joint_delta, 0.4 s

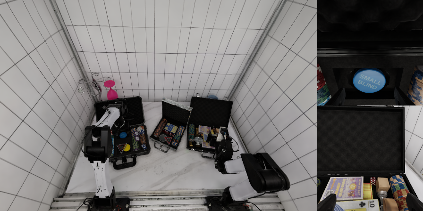R joints 2 90 13 65 15 1, 364 -337 109, 95 -24 -21, -23 -97 4, 93. L joints -2 119 97 -68 0 -14, 396 292 73, 0 1 -100, 20 -98 -1, 65. Camera -100 76 877, 68 -3 -73, -2 -100 2

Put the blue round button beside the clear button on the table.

L501506465548499500499
